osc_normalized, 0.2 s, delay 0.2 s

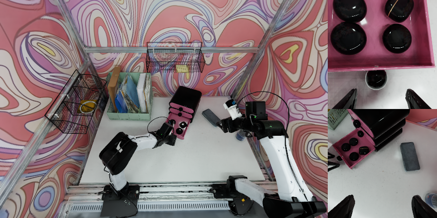R 276 -259 291, 63 26 -73, 38 -93 0, 73. L 317 18 44, 46 -40 -79, -45 -87 17, 62. Camera -127 67 881, 64 -1 -77, -1 -100 0

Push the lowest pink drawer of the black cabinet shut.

[0.000, 0.000, 0.000, 0.000, 0.000, 0.000, -0.54, 0.000, 0.000, 0.000, 0.000, 0.000, 0.000, -0.31]
